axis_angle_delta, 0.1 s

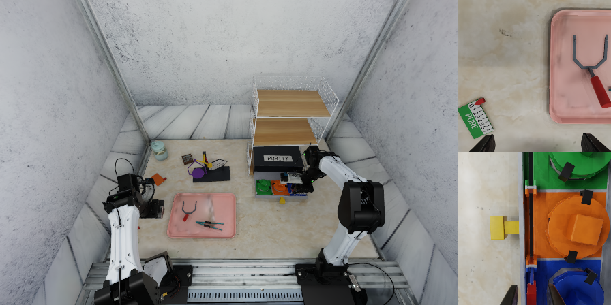R 333 -253 86, 1 31 -95, 100 -5 0, 25. L 198 363 157, 32 -1 -95, 0 -100 1, 72. Camera -135 56 890, 66 0 -75, -1 -100 0

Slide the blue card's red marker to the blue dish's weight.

right position: -0.1 -0.1 -0.1; rotation: -0.67 -0.06 0.74 0.6; gripper: 2.5
left position: 0.0 0.0 0.0; rotation: 0.44 0.12 -0.89 0.1; gripper: 7.2
